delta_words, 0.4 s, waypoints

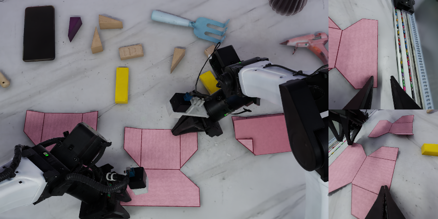R 48 837 295, -76 57 -32, -29 14 95, 0. L -67 814 117, 62 74 -26, -3 -32 -95, 36. Camera 850, 2 92 38, 100 -2 0

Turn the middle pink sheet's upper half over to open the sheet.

R right 5 down 13 tipaway 1 tipright 3 L right 6 down 19 away 12 tipaway 4 ccw 1 tipright 1 open 1
